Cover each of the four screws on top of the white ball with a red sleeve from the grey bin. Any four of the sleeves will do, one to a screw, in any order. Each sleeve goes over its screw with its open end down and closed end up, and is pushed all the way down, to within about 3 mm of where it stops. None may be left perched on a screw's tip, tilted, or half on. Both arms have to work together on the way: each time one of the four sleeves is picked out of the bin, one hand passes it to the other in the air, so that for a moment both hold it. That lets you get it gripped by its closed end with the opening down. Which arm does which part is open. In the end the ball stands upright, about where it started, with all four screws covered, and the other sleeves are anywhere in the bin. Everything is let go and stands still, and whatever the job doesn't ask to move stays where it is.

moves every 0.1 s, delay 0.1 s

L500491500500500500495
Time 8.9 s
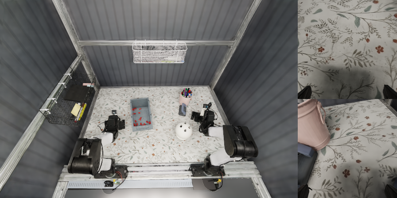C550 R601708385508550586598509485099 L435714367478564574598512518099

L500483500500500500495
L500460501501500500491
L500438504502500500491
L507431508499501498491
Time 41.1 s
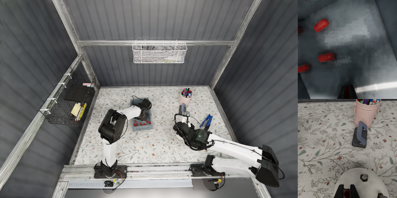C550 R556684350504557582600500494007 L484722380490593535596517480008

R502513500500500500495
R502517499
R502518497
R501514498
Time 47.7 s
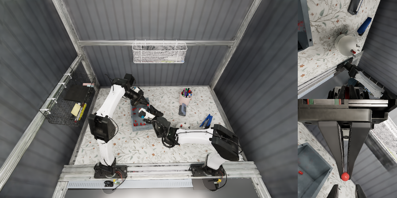C550 R500659364467502594564427524022 L499661370575566492565429526008

R496499502
R497499501
R498498501
R498497501
R498497501
R498497500
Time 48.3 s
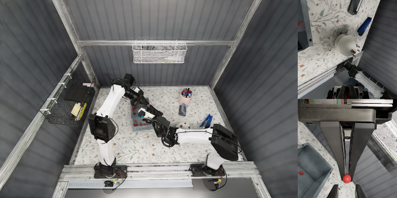C550 R499659364466503594564427525022 L499661370575566492565429526008

hold
hold
hold
hold
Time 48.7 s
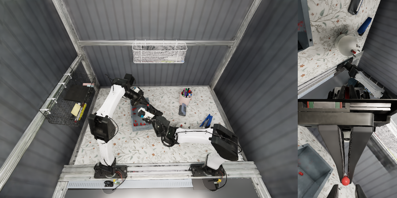C550 R499659364466503594564427525022 L499661370575566492565429526008

hold
R499500501
R498500502
R497500503
R497500505
R499500505
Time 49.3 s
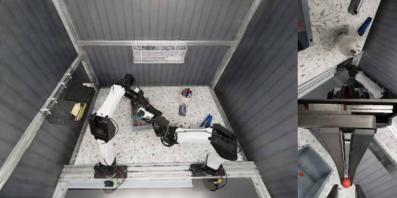C550 R498659365466503594563427525022 L499661370575566492566429526008

R499500504
R500501502
hold
hold
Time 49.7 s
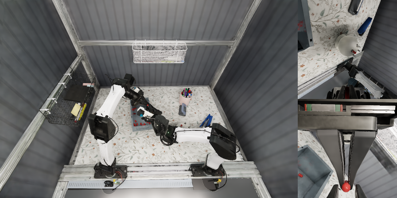C550 R498659366466503594564427525022 L499661370575566492566429526008

hold
hold
R500501501
R500501501
R500501501
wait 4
R500500501500500499495
R500500500500500499495
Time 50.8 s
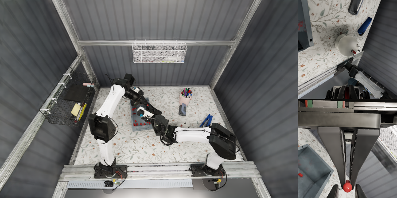C550 R498659366466503594563427525022 L499661370575566492566429526008

R500500500500500500491
R500500500500500499491
R500500500500500499495
R500500500500500499495
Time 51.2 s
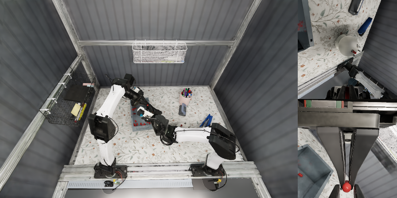C550 R498659366466503594563427525019 L499662370575566492566429526008

R500500500500500500495
R500500500500500500506
hold
hold
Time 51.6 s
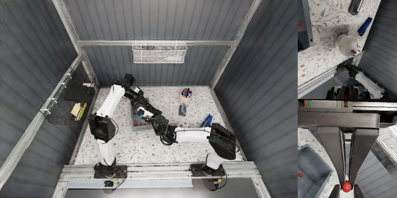C550 R498659366466503594563427525019 L499662370574566492566429526008

R500500500500500500514
hold
hold
R500500500500500500491
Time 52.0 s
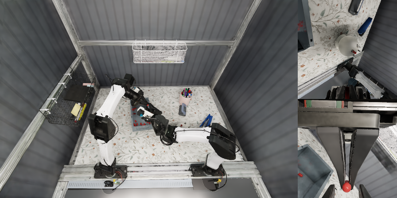C550 R498659366466503594563427525032 L499662370575566492566429526008

R500500500500500500495
R500500500500500500495
hold
hold
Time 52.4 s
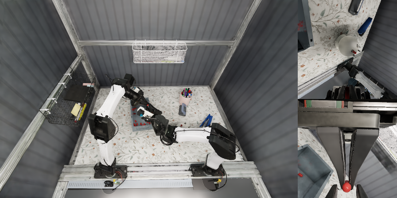C550 R498659366466503594563427525024 L499662370575566492566429526008

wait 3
R501500499
R501500498
R503500493
R505500488
R506500486
R507500486
R508497486
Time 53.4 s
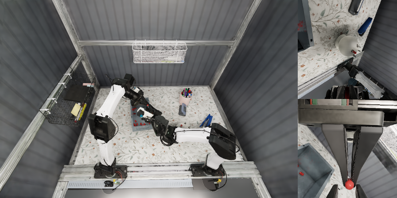C550 R498660365465504594562426526024 L499662370574566492566429526008

R509495486
R511494486
R510495486
R509495490
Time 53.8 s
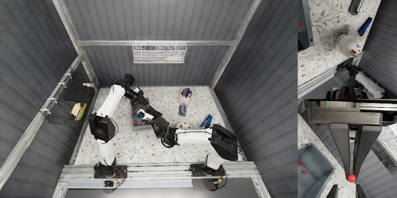C550 R498660363465504593562426527024 L499662370574566492566429526008

R508496494
R507496495
R507496495
R507496495
R507496495
R507496495
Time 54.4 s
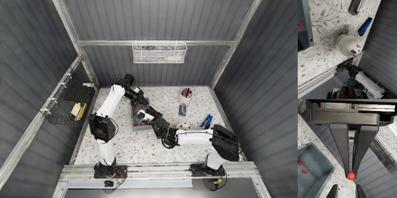C550 R498660362465504594562426526024 L499662370574566492566429526008

R506496496
R503496497
R501498498
hold
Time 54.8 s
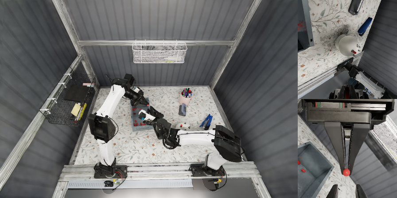C550 R500659361466503594563427525024 L499662370575566492566429526008

hold
hold
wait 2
R499500502
R498500504499501502500
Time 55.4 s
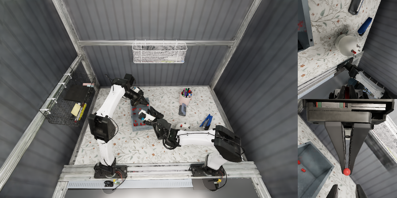C550 R500659361466503594563427525024 L499661370575566492566429526008

R496500507499501503500
R495500509498501504500
R494500511498501505500
R493501511499501504500
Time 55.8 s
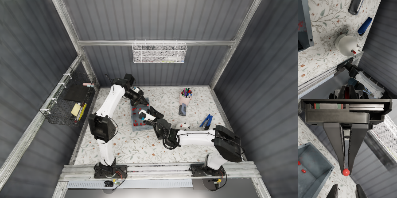C550 R500658361466503594565428525024 L499661370575566492566429526008

R493504511
R494505510
R495503509
R495501508
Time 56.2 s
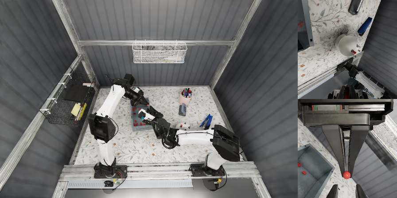C550 R499659362466503594566429525024 L499661370575566492566429526008

R495501508
R495501508
R496501506
R497502503
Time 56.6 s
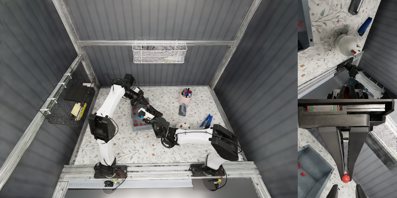C550 R499659363467502594567430525024 L499661370575566492566429526008

R498501501
hold
hold
hold
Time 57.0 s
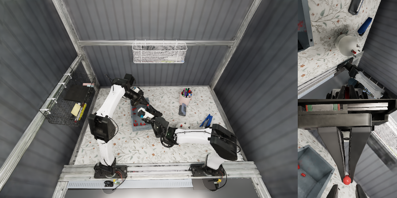C550 R498659364467503594567430525024 L499661370575566492566429526008

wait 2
R500501501
R500500503
R499500505
R498500506
R498501505
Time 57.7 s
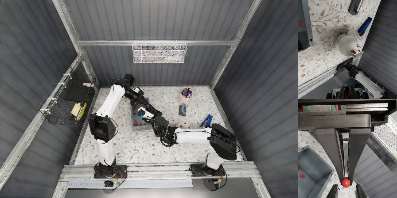C550 R498658365467502594567431525024 L499661370575566492566429526008

R498502503
R499501501
hold
hold
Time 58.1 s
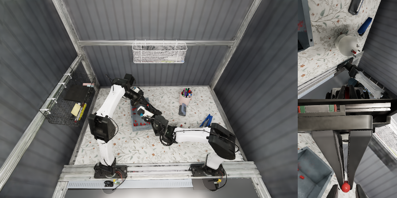C550 R498658366467502594567431525024 L499661370575566492566429526008

hold
R500502500
R500502500
hold
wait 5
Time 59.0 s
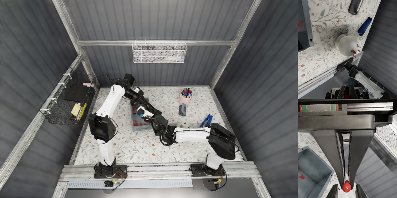C550 R498659366467503594567430525024 L499661370575566492566429526008

R501500500500500500495
R500500500500500500495
R500500500500500500491
R501500500500500500491
R501500500500500500495
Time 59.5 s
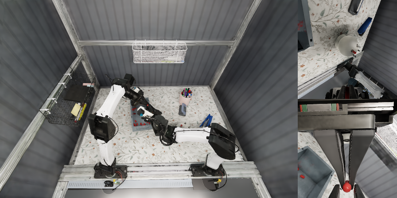C550 R498659366467503594567430525019 L499661370575566492566429526008

R500500500500500500495
R500500500500500500495
R500500500500500500506
hold
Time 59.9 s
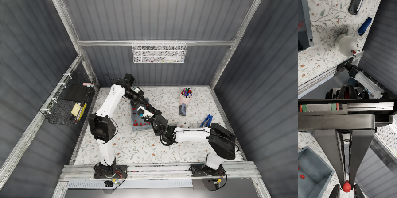C550 R498659366467503594567430525019 L499661370575566492566429526008

hold
R500500500500500500514
hold
hold
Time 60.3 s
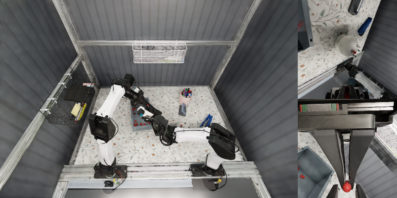C550 R498659366467503594567430525028 L499661370575566492566429526008

R500500500500500500491
R500500500500500500495
R500500500500500500495
hold
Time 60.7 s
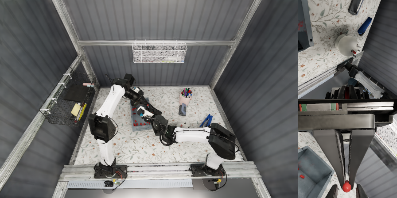C550 R498659366467503594567430525025 L499661370575566492566429526008

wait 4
R501500499
R501500498
R503500492
R504500488
R506500486
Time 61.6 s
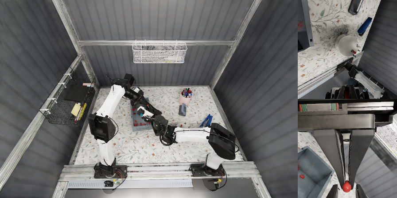C550 R498659366467503594567430525024 L499661370575566492566429526008

R506499486
R507495486
R509494486
R510495486
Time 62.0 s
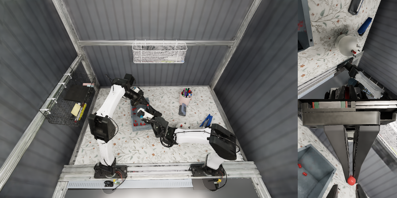C550 R498660364466504594566429526024 L499661370575566492566429526008

R509495486
R507495490
R506495494
R506496495
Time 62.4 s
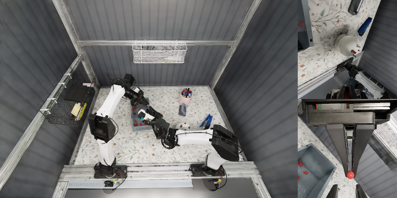C550 R499660361466504594566429526024 L499661370575566492566429526008

R505496495
R505496495
R505496495
R505496495
R505496495
R503496497
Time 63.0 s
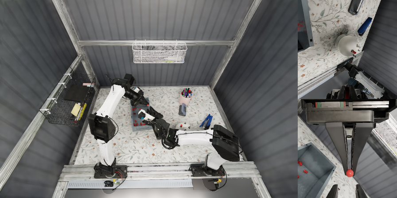C550 R499660361467504594566429526024 L499661370575566492566429526008

R502496499
hold
hold
hold
